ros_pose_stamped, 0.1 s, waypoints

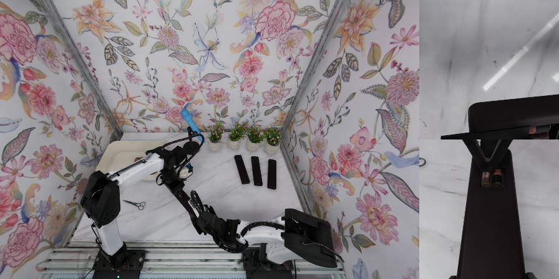R 170 -1 92, 62 59 -52, 69 -73 0, 47. L 268 99 106, -10 -8 -99, -72 -69 13, 53. Camera -112 -68 870, 68 0 -73, 0 -100 0
right_pose: {position: {x: 0.1702, y: -0.0014, z: 0.0918}, orientation: {x: -0.810, y: -0.322, z: -0.455, w: 0.182}}
right_gripper: {position: 0.0469}
left_pose: {position: {x: 0.2681, y: 0.0985, z: 0.1060}, orientation: {x: 0.918, y: -0.392, z: -0.033, w: 0.057}}
left_gripper: {position: 0.0528}

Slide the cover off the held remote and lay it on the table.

right_pose: {position: {x: 0.1702, y: -0.0058, z: 0.0818}, orientation: {x: -0.817, y: -0.329, z: -0.444, w: 0.168}}
right_gripper: {position: 0.0010}
left_pose: {position: {x: 0.3324, y: 0.0797, z: 0.1151}, orientation: {x: 0.918, y: -0.391, z: 0.024, w: 0.061}}
left_gripper: {position: 0.0469}
